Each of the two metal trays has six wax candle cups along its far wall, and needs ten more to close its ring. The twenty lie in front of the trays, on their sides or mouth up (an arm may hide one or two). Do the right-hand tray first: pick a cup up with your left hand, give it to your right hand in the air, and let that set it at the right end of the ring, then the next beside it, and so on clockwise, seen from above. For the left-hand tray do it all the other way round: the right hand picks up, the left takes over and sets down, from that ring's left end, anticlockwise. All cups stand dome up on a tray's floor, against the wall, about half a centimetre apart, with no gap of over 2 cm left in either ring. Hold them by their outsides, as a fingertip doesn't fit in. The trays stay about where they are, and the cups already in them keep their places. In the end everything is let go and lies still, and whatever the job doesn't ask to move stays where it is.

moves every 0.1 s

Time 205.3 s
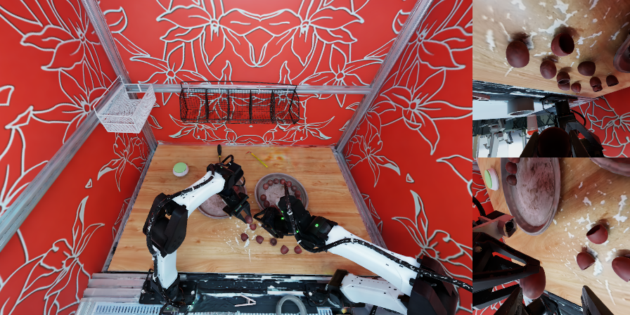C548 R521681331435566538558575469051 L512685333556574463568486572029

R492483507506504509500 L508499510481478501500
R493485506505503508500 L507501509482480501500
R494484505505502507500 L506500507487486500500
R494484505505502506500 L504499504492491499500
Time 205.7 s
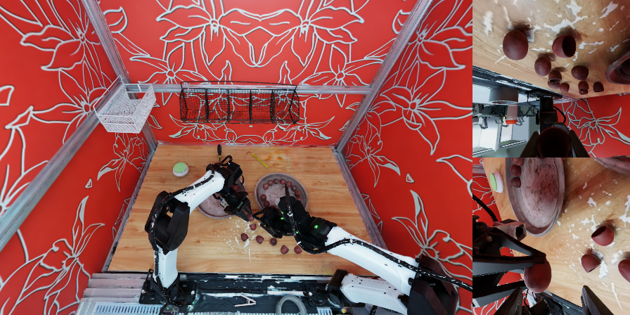C548 R521681331434564539555577469051 L513685335560570462555498583029

R495485504505502505500 L503499502495495499500
R495485504505502505500 L502499502497496499500
R496487503504501504500 L501499502497497499500
R498490503503501503500 L501499501497498499500
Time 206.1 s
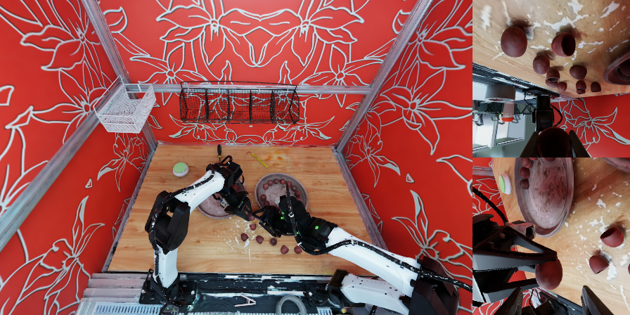C548 R520678332432560542552580471051 L513685335561569462553499585029

R499495502
R500498501
hold
hold
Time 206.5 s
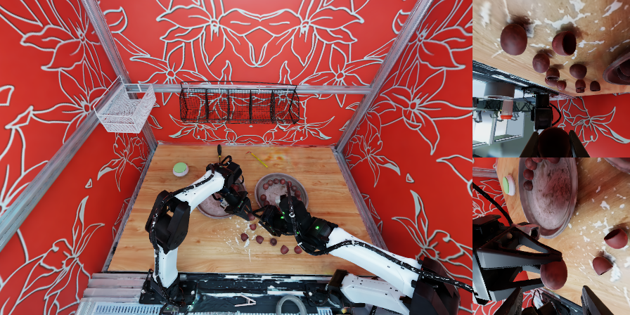C548 R520678332432559543551581471051 L514685335562568461552500585029

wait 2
R495504501499499499500
R492508502498499498500
R490510502498498498500
R489509504498499498500
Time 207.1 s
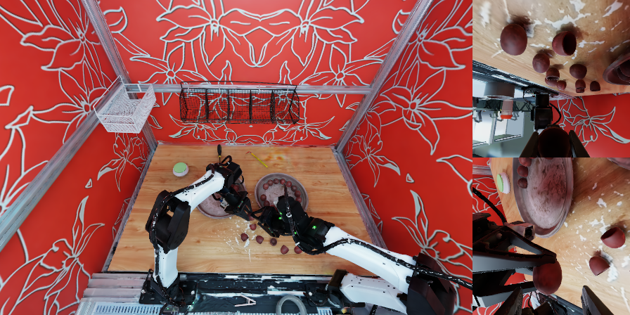C548 R518681332433561541554579470051 L514685335562568461552501585029

R489503506499499499500
R488501508499499499500
R489499508
R490500507499499499490
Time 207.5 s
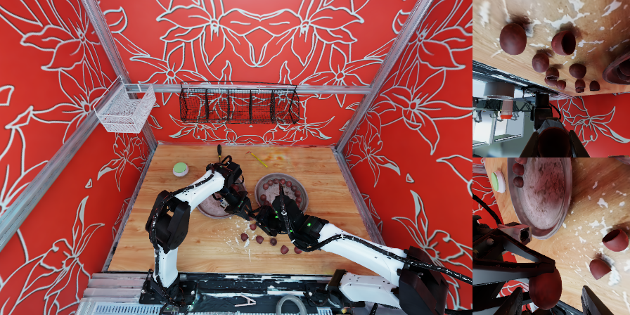C548 R516682333433563540555578469049 L514685335562568462552500585029

R490501506499499499490
R491500505499499499494
R494500504
R496500503
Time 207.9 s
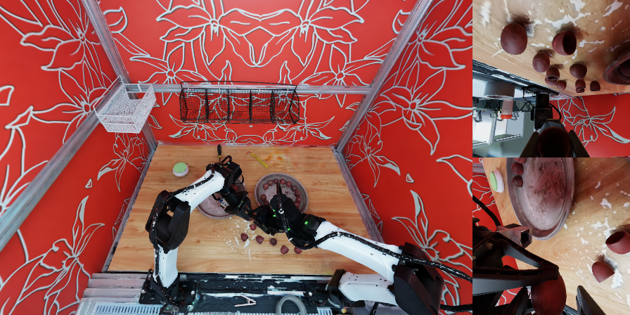C548 R515683334434564539556577469042 L514685335562568461552501585029

R496499502
R496500502
R496499502
R497500502
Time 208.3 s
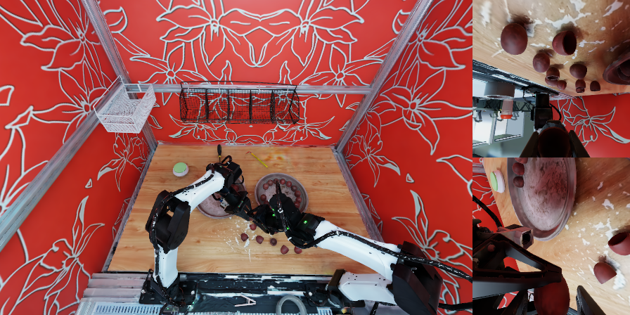C548 R514683335434564539556577469042 L514685335562568461552501585029

hold
hold
R500502499
hold
hold
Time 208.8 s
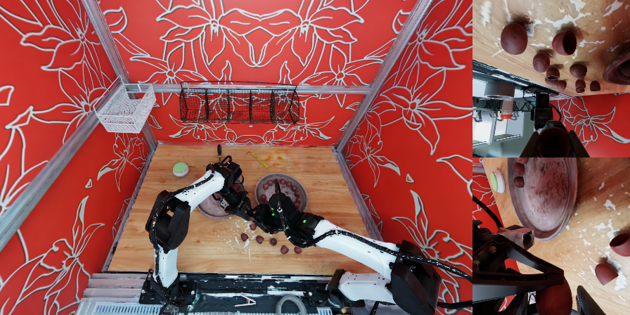C548 R514683335434564539556577469042 L514685335562568461552501585029

R501501499500500500481
R501500499500500500481
R500500499500500500490
R500500500500500500495
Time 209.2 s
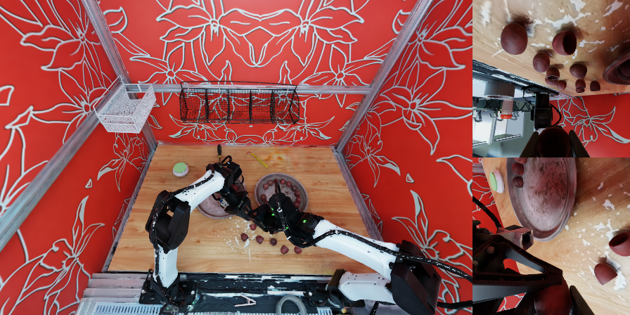C548 R514683335434564539556577469029 L514685335562568461552501585029

R500500500500500500495
R500500499500500500495
R500500500500500500505 L500501501501500500524
L500501500500500500524
L500501501500500500515
